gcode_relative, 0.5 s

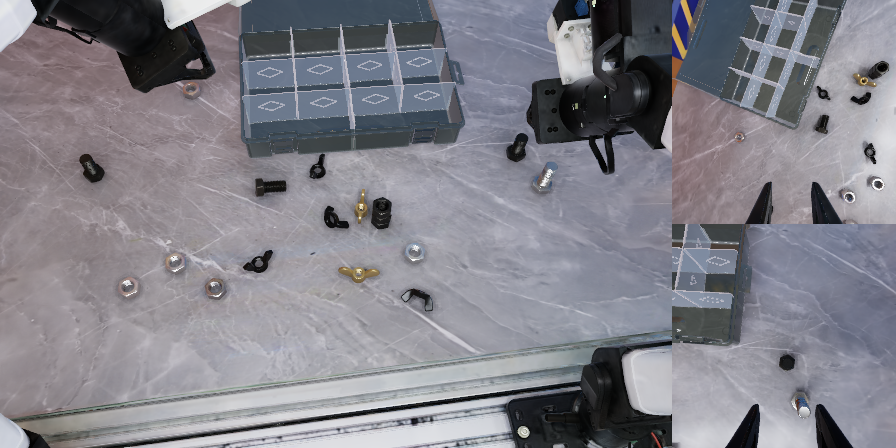R 327 -308 134, 58 -1 -82, 0 -100 0, 40. L 366 82 238, 32 -41 -85, -93 -32 -20, 30. Camera -101 6 706, 48 -7 -87, -14 -99 0

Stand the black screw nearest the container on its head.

T1 G91 G1 X0.0 Y0.0 Z0.0 A0.0 B0.0 C0.0 S40.3
T2 G91 G1 X-7.7 Y-38.3 Z-49.2 A11.4 B6.1 C-4.2 S29.9
